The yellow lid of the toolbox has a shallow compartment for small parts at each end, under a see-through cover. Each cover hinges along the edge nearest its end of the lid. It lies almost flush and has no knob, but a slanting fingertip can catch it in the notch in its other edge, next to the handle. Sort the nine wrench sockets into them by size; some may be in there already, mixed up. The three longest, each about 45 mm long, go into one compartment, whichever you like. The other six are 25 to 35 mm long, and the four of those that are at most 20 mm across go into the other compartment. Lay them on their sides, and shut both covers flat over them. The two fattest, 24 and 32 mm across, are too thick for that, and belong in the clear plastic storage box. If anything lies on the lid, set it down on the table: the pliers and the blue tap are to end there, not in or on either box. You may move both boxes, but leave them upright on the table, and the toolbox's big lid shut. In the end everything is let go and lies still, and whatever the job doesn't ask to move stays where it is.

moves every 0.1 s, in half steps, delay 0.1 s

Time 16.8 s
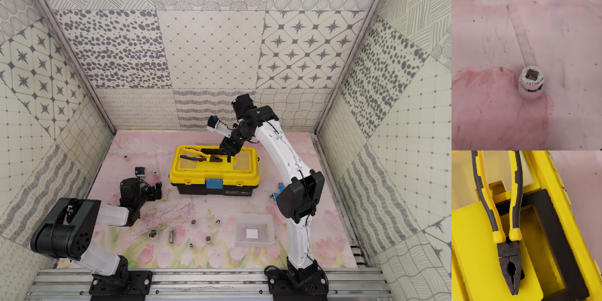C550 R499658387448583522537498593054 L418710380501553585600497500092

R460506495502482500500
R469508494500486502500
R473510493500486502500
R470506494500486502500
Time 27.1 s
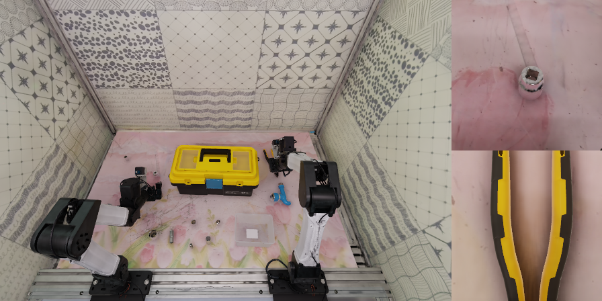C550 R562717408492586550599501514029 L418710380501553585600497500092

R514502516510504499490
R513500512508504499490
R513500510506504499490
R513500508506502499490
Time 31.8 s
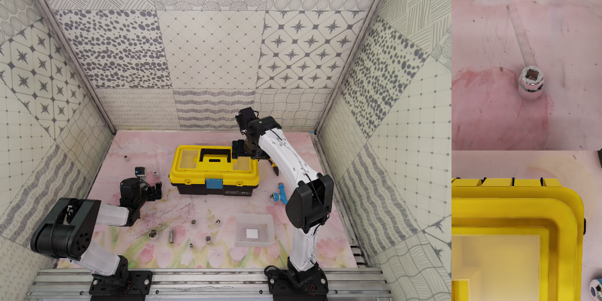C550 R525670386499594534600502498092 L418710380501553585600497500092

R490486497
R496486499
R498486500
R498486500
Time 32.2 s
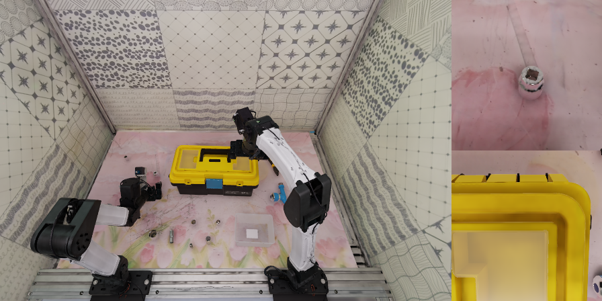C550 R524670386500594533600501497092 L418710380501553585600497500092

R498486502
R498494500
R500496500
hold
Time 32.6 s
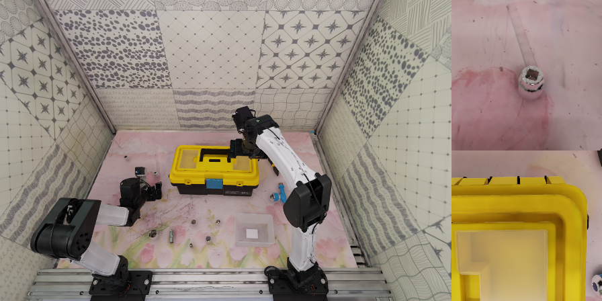C550 R524668386500594534600501496092 L418710380501553585600497500092

hold
R500510500
R500520500498500500500
R500522500
R500524500
R498524502
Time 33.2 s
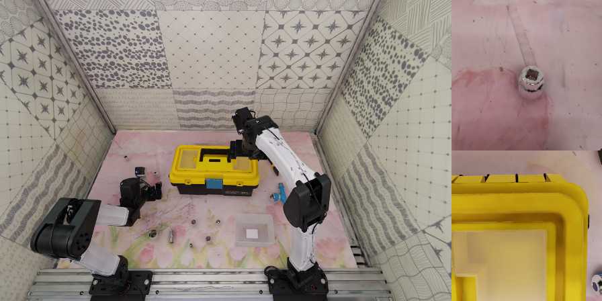C550 R524670385501594534600500496092 L418710380501553585600497500092

R498526502498500500500
R498520502
R498520502
R500526500498500502500
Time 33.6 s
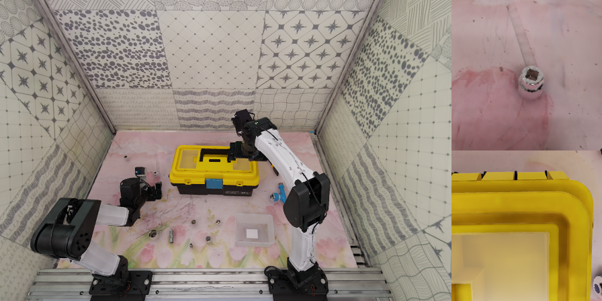C550 R524672386501594533600500496092 L418710380501553585600497500092

R500522500
R498514502
R498510502
R500510500
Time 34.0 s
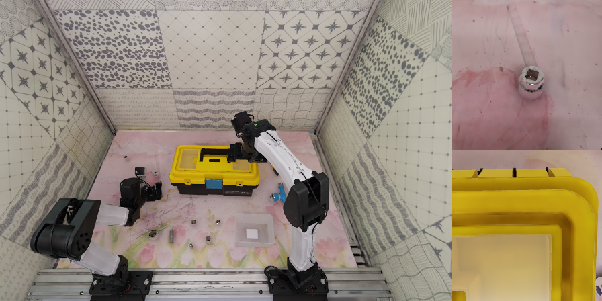C550 R524674386502595532600500496092 L418710380501553585600497500092

R500510500
R500510498
R500506500
hold
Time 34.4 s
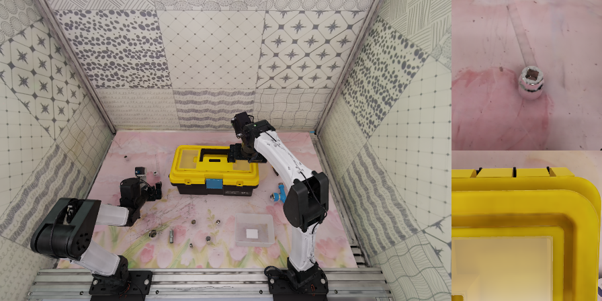C550 R524676386502595532600500496092 L418710380501553585600497500092

hold
hold
R500498498500498500495
R500498498500498500495
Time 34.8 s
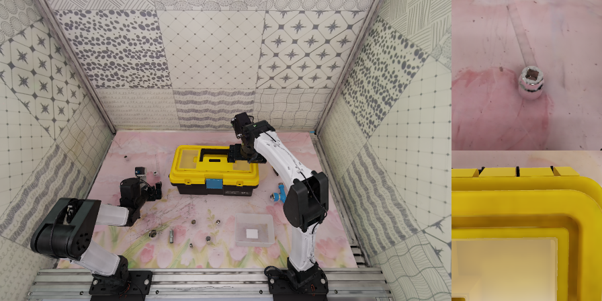C550 R523676386501595532600501496091 L418710380501553585600497500092

R500496498497498506493
R498494498495498511493
R500490498491498521493
R502486498488498529493
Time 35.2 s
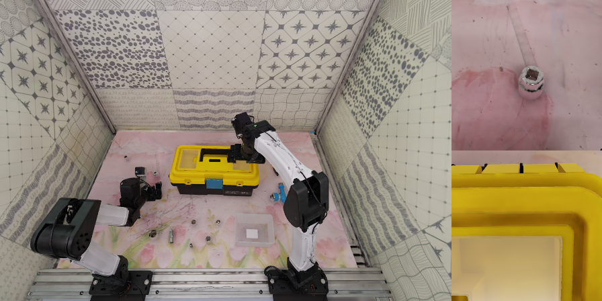C550 R523676385498595530600504496082 L418710380501553585600497500092

R500482498488496535493
R499478496487492539493
R501478496487492543495
R501476496486492545495
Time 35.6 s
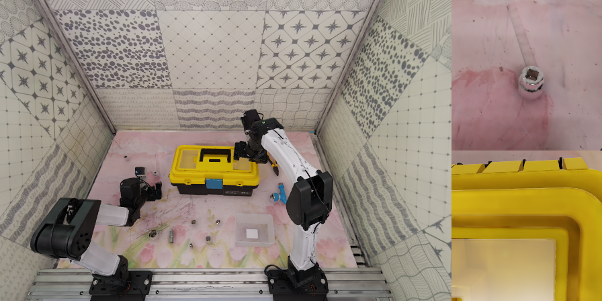C550 R523675386483596524598519496080 L418710380501553585600497500092

R502478496488492545506
R503478494490492545500
R505480495491492541500
R505482495493492539500
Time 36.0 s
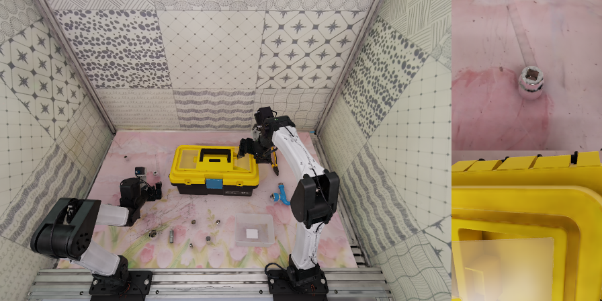C550 R524673385462591518592539496080 L418710380501553585600497500092

R503484494494494530500
R502488496497494524500
R499490496498496514514
R495492495499496510515
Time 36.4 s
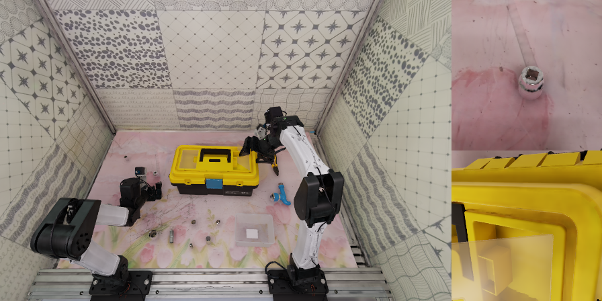C550 R525671385449585515585552496080 L418710380501553585600497500092

R486486496502496502510
R480480495502498496500
R478472497508502483500
R478464499512506469500
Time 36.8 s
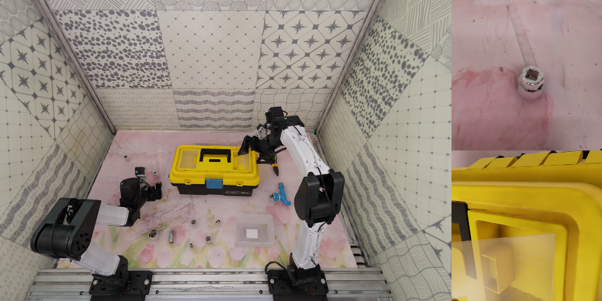C550 R524671385449585515585552496092 L418710380501553585600497500092

R486470500512506465500
R492474503514508468500
R496480503512508471500
R504488502512508471500
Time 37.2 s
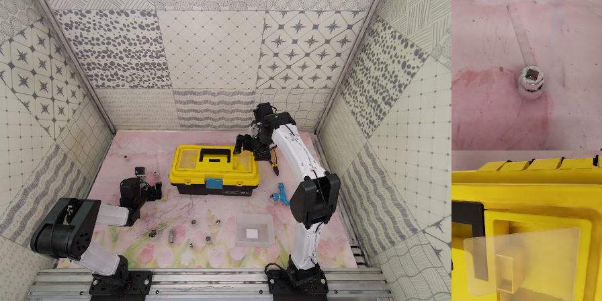C550 R521668385463590521592538498092 L418710380501553585600497500092

R508488497513508461500
R509492489512508453500
R509492479513508449500
R513494473511508447500
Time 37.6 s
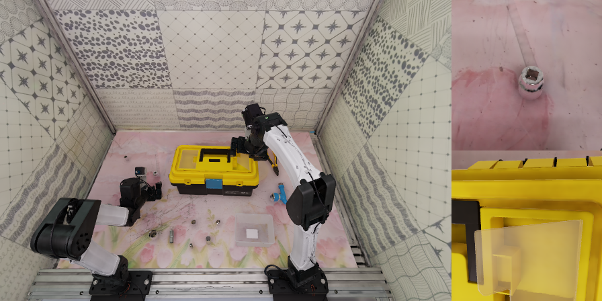C550 R519668383479594525598522499092 L418710380501553585600497500092

R523494475511508447500
R531488478513508445500
R544486489507508461500
R553486497501508474500
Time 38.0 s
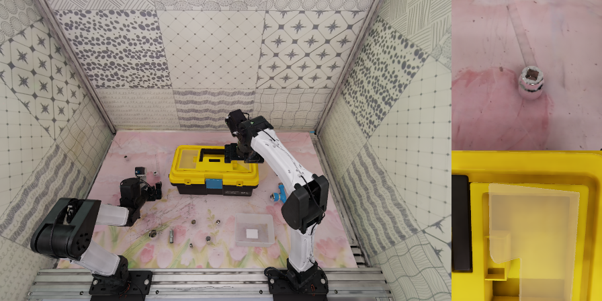C550 R519669379501596529600499500092 L418710380501553585600497500092

R560484502496508485500
R568484501491506489500
R569480499491502491500
R563480496491498493500
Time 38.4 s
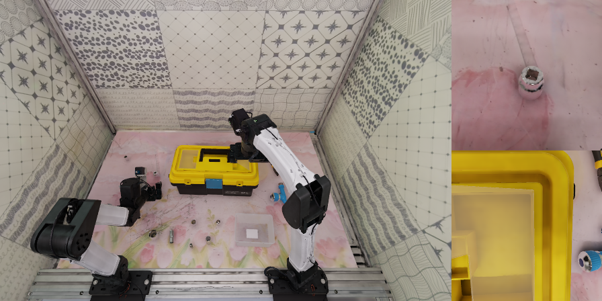C550 R526667379508596528600493495092 L418710380501553585600497500092

R560482491493498493500
R554480491497496496500
R544478489499496496500
R538476487501494496500
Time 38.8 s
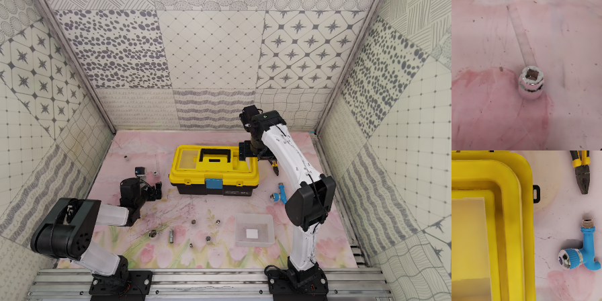C550 R534666380510596525599491494092 L418710380501553585600497500092

R532480486
R530484486
R526486487
R526486487
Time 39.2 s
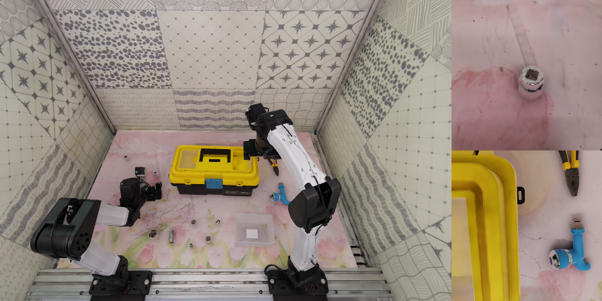C550 R538664379510596526599491495092 L418710380501553585600497500092

R526486487
R524486487
R522486489
R518486488
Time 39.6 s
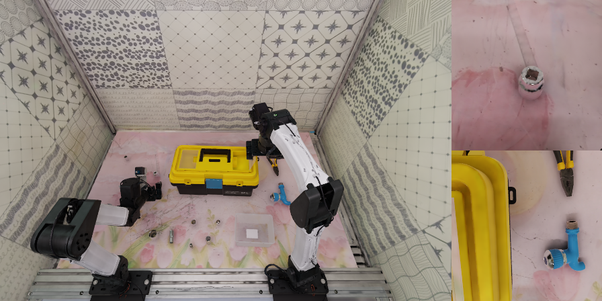C550 R540664379510596526599491496092 L418710380501553585600497500092

R514488488
R512488487
R512488487
R512488487
R511488489
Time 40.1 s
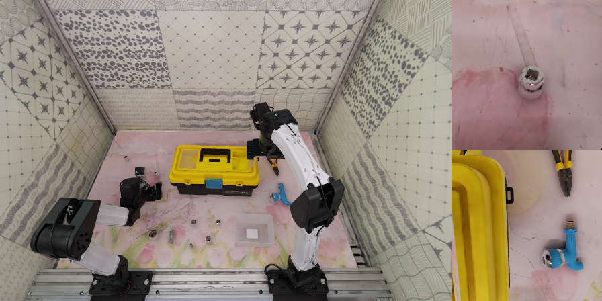C550 R541663379510596526599491496092 L418710380501553585600497500092

R509490489
R507492493
R507496495
R506498499
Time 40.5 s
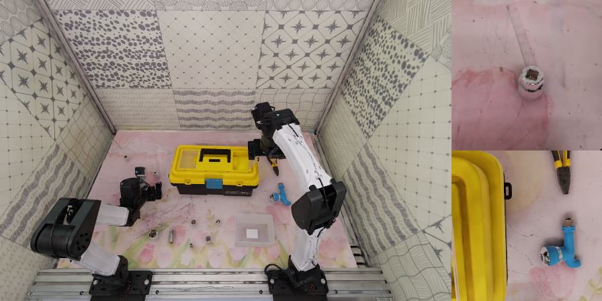C550 R541662378510596526600491497092 L418710380501553585600497500092

R506498501
R504498501
R504498502
R504498502
R504498502
R504498502
R504498502
R504498501
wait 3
R484474502508502501500
R465448504516502504500
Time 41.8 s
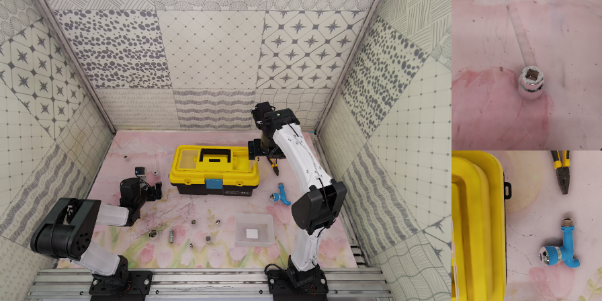C550 R542662378510596526599490497092 L418710380501553585600497500092

R446454479515502510500
R429482455510500515500
R418508431502500518500
R434510451502502518500
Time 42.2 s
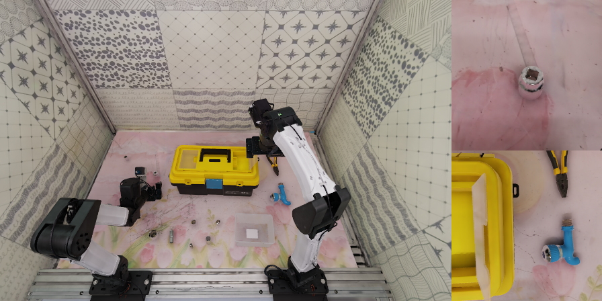C550 R538655374510594532600491496092 L418710380501553585600497500092

R437516456503504521460
R435530453499504522460
R429540437495502524470
R431528453499500524490
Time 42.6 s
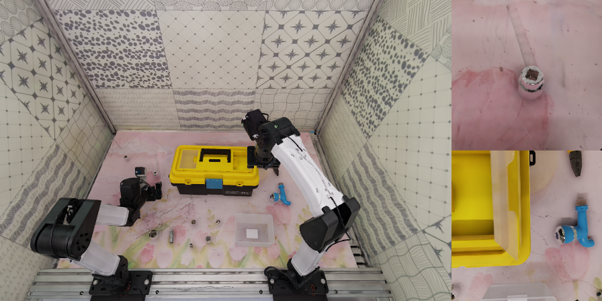C550 R533656364507595532600495496051 L418710380501553585600497500092

R429532457495498524495
R423540456489498523500
R412554446483494522500
R423546454483496520500
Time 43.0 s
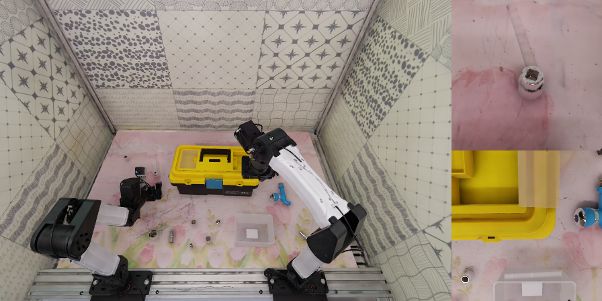C550 R527660356501595530600499497044 L418710380501553585600497500092

R423544454482496518500
R419544451478494515500
R411554440472492515500
R424552450472492511500
